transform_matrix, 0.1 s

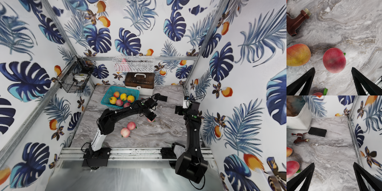R 299 -379 206, 75 -5 -66, -7 -100 -1, 93. L 290 -120 97, 20 -30 -93, -72 -69 6, 89. Camera -126 -63 895, 63 1 -78, 0 -100 0
right matrix: 0.659 -0.073 0.749 0.299 -0.052 -0.997 -0.051 -0.379 0.751 -0.005 -0.661 0.206; gripper: 0.093
left matrix: 0.667 -0.717 0.204 0.290 -0.655 -0.695 -0.296 -0.120 0.354 0.064 -0.933 0.097; gripper: 0.089

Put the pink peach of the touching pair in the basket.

right matrix: 0.657 -0.073 0.750 0.299 -0.052 -0.997 -0.052 -0.379 0.752 -0.005 -0.659 0.206
left matrix: 0.673 -0.716 0.189 0.296 -0.661 -0.695 -0.282 -0.134 0.333 0.065 -0.941 0.035; gripper: 0.090
